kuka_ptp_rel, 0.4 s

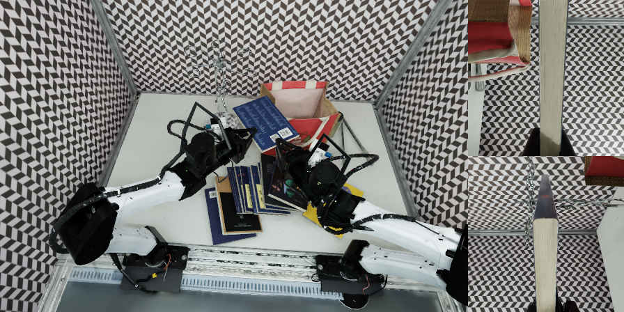R joints 53 59 30 29 22 89, 267 -58 281, 86 51 -1, 0 -2 -100, 15. L joints -42 72 38 35 5 -89, 303 18 283, 68 -73 0, 0 0 100, 9. Camera -170 45 867, 55 3 -83, 6 -100 0

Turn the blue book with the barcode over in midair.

R: PTP_REL {A1 0.32, A2 -0.32, A3 -0.02, A4 -1.10, A5 -0.01, A6 -0.05}
R: GRIP(0.0)
L: PTP_REL {A1 0.24, A2 0.03, A3 0.14, A4 -0.08, A5 0.25, A6 0.01}
L: GRIP(0.0)
